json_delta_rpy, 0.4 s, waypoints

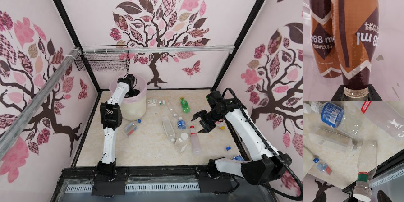R 201 -208 235, 11 40 -91, -86 -42 -29, 65. L 486 160 139, 17 -30 -94, 86 -42 28, 28. Camera -153 53 868, 66 0 -75, -2 -100 -1

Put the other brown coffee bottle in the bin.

{"right": {"position": {"x": 3.8, "y": -12.1, "z": -4.0}, "rotation": {"roll": -4.0, "pitch": -2.4, "yaw": 3.7}, "grip": 0.74}, "left": {"position": {"x": 2.0, "y": 0.0, "z": 2.0}, "rotation": {"roll": -0.1, "pitch": -0.1, "yaw": 0.5}, "grip": 0.53}}
